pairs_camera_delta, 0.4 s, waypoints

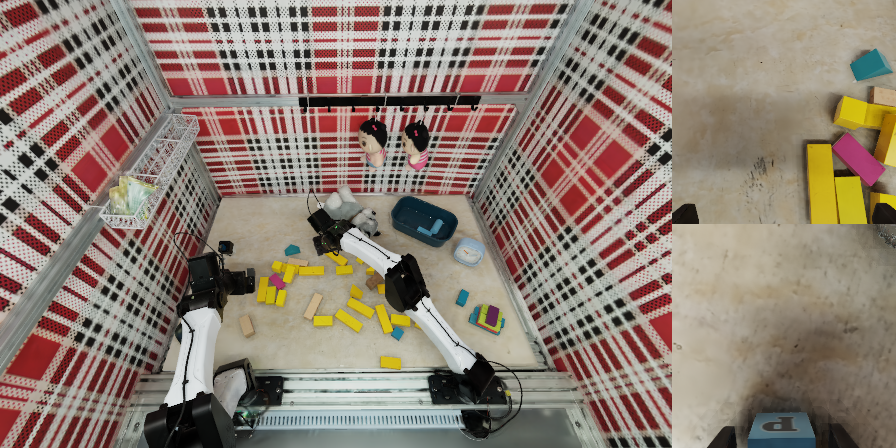R -40 82 1050, -17 20 96, 93 -29 22, 45. L -298 154 829, 1 -9 100, 100 -1 -1, 89. Camera 888, -1 -63 -78

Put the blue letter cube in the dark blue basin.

R: position x=-1 y=+0 z=+2 rotation rx=+0.8 ry=-0.4 rz=+0.4 grip=-1 | L: position x=+0 y=+0 z=+0 rotation rx=+0.0 ry=+0.1 rz=+0.0 grip=+1
